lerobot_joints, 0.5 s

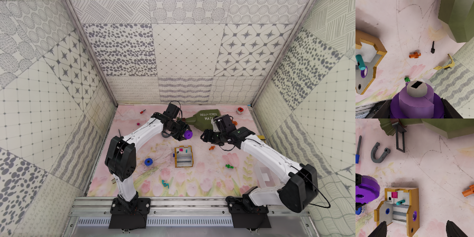R joints 30 79 65 -41 -7 37, 301 -107 181, 43 39 -81, 1 -90 -43, 65. L joints -32 103 87 -43 29 -82, 335 3 172, 10 -66 -74, 64 -53 56, 54. Camera -128 62 882, 63 0 -77, 0 -100 0
{"right_j1.pos": 30.4, "right_j2.pos": 78.7, "right_j3.pos": 65.3, "right_j4.pos": -41.1, "right_j5.pos": -6.9, "right_j6.pos": 36.9, "right_grip.pos": 70, "left_j1.pos": -31.5, "left_j2.pos": 103.4, "left_j3.pos": 86.7, "left_j4.pos": -43.1, "left_j5.pos": 29.5, "left_j6.pos": -81.8, "left_grip.pos": 58}

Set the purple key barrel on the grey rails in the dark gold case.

{"right_j1.pos": 13.5, "right_j2.pos": 73.4, "right_j3.pos": 56.0, "right_j4.pos": -47.6, "right_j5.pos": -23.9, "right_j6.pos": 15.2, "right_grip.pos": 70, "left_j1.pos": -33.8, "left_j2.pos": 100.8, "left_j3.pos": 83.8, "left_j4.pos": -43.6, "left_j5.pos": 24.4, "left_j6.pos": -68.7, "left_grip.pos": 14}
